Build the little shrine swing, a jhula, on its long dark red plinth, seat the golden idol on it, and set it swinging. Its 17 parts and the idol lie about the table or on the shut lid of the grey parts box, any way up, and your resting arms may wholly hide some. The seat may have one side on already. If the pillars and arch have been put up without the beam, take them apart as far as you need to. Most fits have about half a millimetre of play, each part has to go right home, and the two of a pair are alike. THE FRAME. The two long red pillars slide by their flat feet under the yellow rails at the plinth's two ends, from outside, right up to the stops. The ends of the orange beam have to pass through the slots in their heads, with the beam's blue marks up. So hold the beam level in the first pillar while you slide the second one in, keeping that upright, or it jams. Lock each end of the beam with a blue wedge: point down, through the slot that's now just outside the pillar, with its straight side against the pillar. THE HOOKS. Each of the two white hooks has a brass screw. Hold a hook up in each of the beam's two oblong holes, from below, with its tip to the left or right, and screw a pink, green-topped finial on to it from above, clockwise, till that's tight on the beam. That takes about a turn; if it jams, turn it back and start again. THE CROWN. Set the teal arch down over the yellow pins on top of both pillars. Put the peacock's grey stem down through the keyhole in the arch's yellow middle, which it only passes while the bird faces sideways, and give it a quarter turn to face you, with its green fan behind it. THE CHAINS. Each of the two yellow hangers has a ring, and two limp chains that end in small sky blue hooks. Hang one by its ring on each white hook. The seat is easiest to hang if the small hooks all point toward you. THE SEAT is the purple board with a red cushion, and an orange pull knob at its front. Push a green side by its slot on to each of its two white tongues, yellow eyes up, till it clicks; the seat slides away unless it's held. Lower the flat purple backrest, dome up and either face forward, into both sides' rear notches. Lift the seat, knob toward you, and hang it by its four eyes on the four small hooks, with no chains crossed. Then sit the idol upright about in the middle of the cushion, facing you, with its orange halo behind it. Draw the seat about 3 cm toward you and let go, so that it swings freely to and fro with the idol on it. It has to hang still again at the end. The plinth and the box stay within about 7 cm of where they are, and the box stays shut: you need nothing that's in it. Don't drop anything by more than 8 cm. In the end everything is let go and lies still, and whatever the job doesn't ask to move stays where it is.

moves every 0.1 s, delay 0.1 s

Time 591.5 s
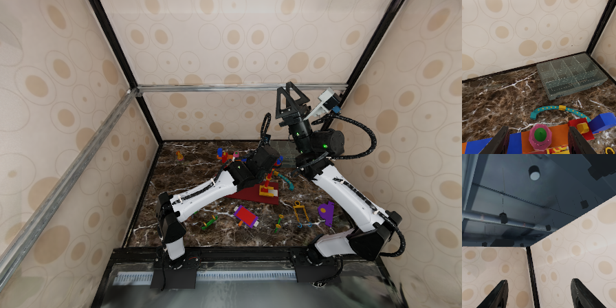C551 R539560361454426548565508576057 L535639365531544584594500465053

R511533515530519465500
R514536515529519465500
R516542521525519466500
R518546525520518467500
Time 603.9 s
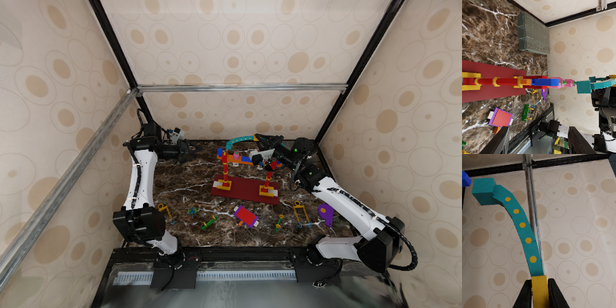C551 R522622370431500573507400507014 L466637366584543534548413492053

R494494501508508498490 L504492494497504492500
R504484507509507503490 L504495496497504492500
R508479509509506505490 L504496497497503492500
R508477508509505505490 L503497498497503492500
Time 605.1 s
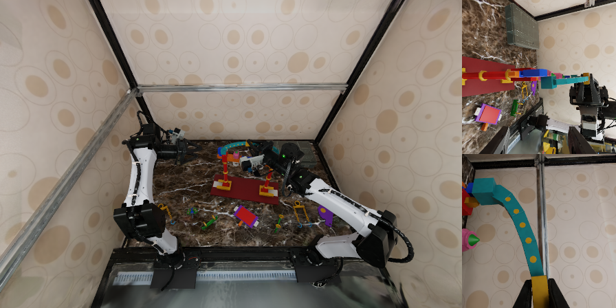C551 R518625370434501575503400504014 L467635364588537530541409493053

R506484502505503503490
R505486502504503503490
R505487502503503502490
R505488502503503502490
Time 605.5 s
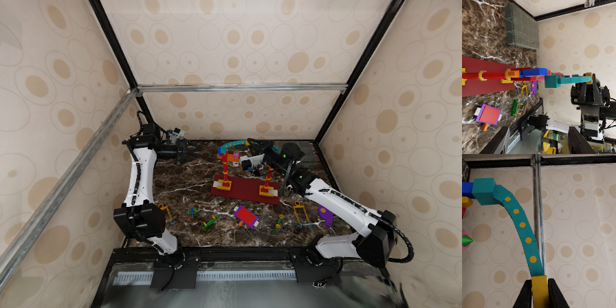C551 R518624370434499575504400502014 L467635364588537530541409492053

R505489502503503502490
R505491502502503502490
R504494501
R496503495498497499490
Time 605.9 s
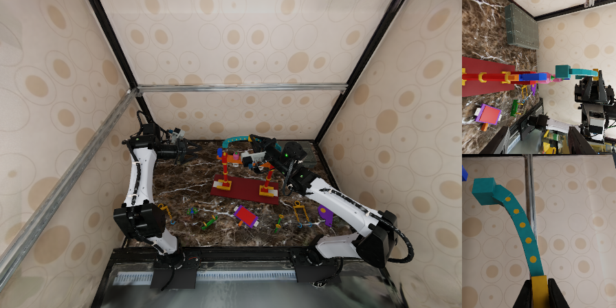C551 R522619373440493580507400496014 L467635364588537530541409492053

R492509493497494498490
R492510493497494498490
R493509494497495498490
R494509494497495498490
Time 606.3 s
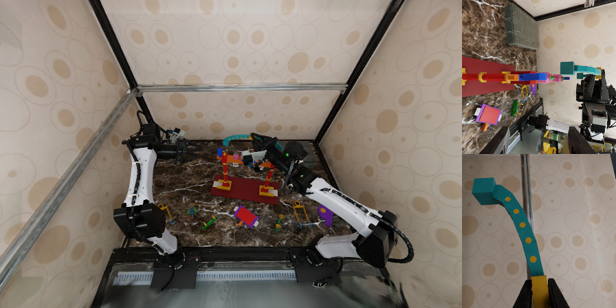C551 R521619372439493579507400496014 L467635364588537530541409492053

R496509496497497498490
R498507498498498499490
R499504498
R500503499
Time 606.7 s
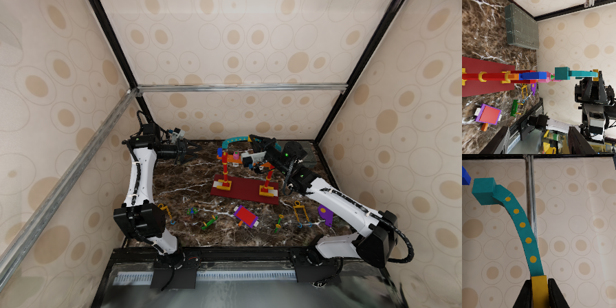C551 R520620372437495577506400498014 L467635364588537530541409492053

R501503500
R501503500
R500504501
R500503501
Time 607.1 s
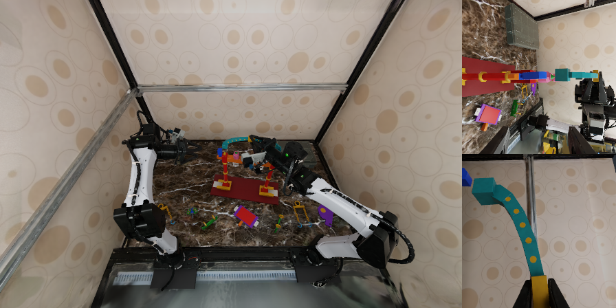C551 R520621371437495577505400499014 L467635364588537530541409492053

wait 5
R501498499
R502496497502501501490
R503493495503502501490
R504492494503502501490
R503492494504502501490
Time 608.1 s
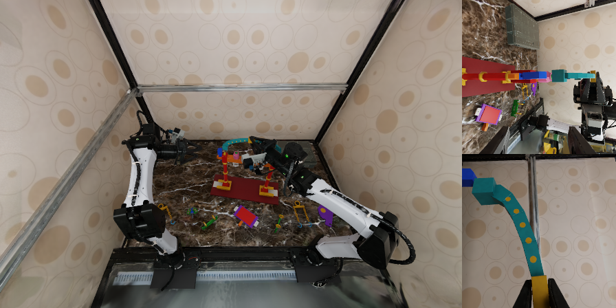C551 R521621370437496577506400499014 L467635364588538530542409492053

R502496495503502500490
R502499497503502499490
R500501500503502499490
R500501501503502498490
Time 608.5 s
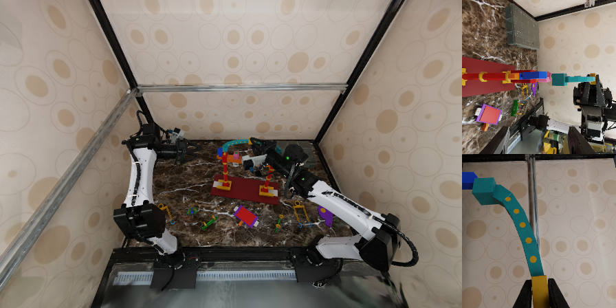C551 R521623369437497578505400500014 L467635364588538530542409492053

R499501501503501498490
R498502502503501498490
R497504503502501497490
R497504503502501497490
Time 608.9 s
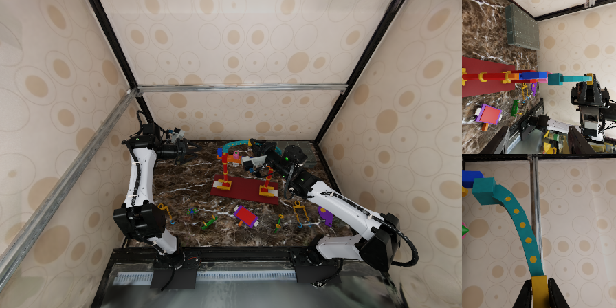C551 R521624369437497578504400500014 L467635364588538530542409492053

R496504503502501497490
R495506504502501497490
R494505504502501499490
R493505504
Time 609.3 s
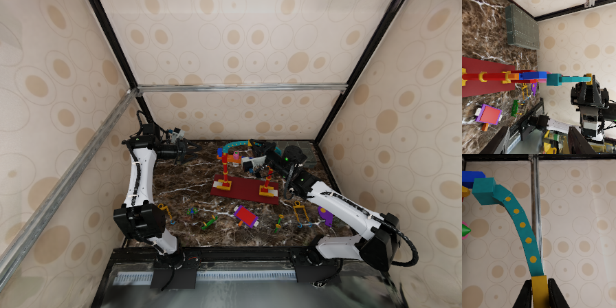C551 R520624369437497577504400499014 L467635364588538530542409492053

R495504506502502502490
R498504507502502503490
R499505506502501504490
R499504505502500505490
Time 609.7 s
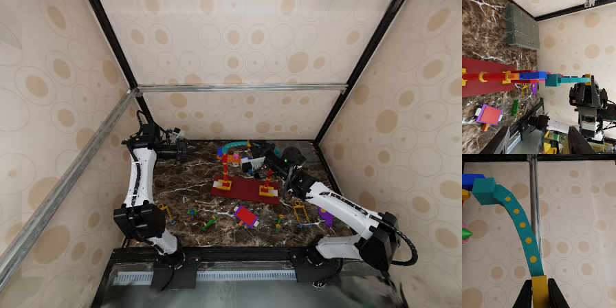C551 R520625369437495577505400498014 L467635364588538530542409492053

R498504504501500505490
R499504504501500505490
R499505504501500504490
R499507504
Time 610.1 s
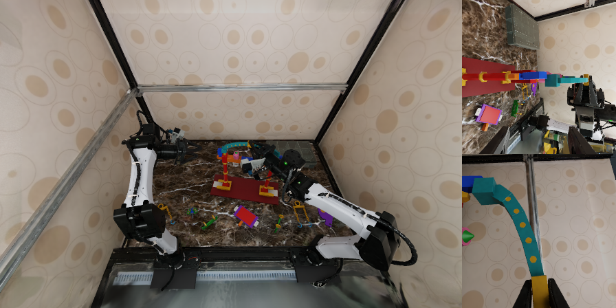C551 R520627369437492577509400498014 L467635364588538530542409492053

R498504504
R498501504
R498501504501500500490
R498503505
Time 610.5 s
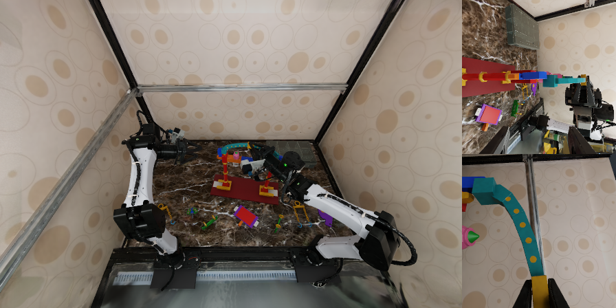C551 R520627369437491577511401497014 L467635364588538530542409492053

R498503504
R498503504
R499502503
hold
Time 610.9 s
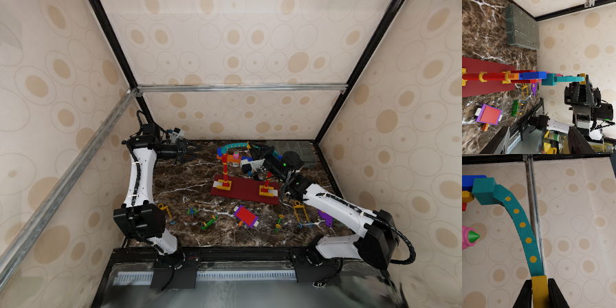C551 R520628370437491577510401497014 L467635364588538530542409492053

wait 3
R499502501500500499490
R498505503
R497507504499501498490
R498507503
